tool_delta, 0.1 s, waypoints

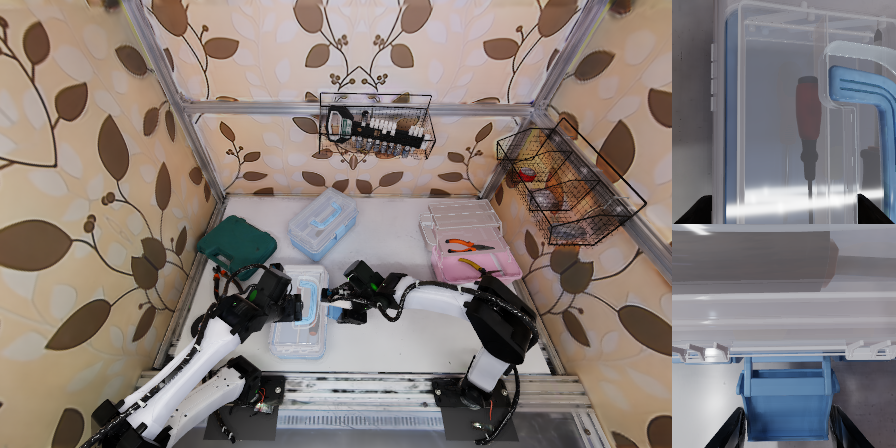R 12 829 332, -56 83 3, 5 -1 100, 47. L -141 753 319, 19 87 45, 98 -20 -2, 77. Camera 882, 0 77 64, 100 0 0

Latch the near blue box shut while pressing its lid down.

R517498471502494500496 L474487509504489501486
